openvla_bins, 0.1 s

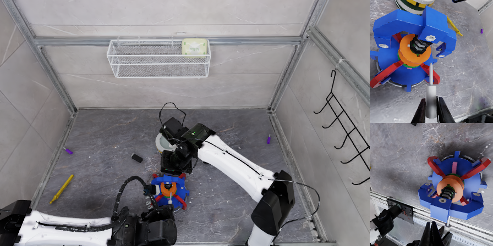R -59 177 743, -41 60 69, 91 26 32, 0. L -56 298 734, 34 -11 93, 89 -28 -35, 12. Camera 885, 0 -65 -76

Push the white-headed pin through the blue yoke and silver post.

128 128 127 128 128 128 0 127 126 129 127 128 127 0
